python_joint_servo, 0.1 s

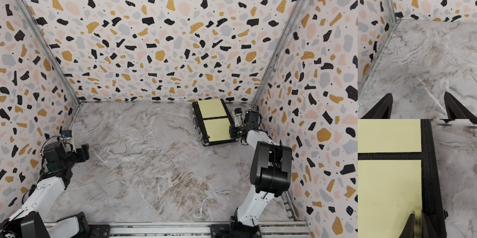R joints -13 106 66 -10 -14 -15, 471 -368 88, 67 9 -74, 13 -99 -1, 8. L joints 17 63 27 5 8 6, 329 384 135, 85 12 -52, 14 -99 0, 70. Camera -125 -54 887, 64 -2 -77, -1 -100 2
right.servo_j([-0.218, 1.851, 1.157, -0.175, -0.238, -0.256])
right.gripper.move(0.008)
left.servo_j([0.300, 1.099, 0.469, 0.084, 0.135, 0.106])
left.gripper.move(0.070)

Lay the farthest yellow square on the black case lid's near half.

right.servo_j([-0.218, 1.869, 1.143, -0.122, -0.259, -0.273])
right.gripper.move(0.000)
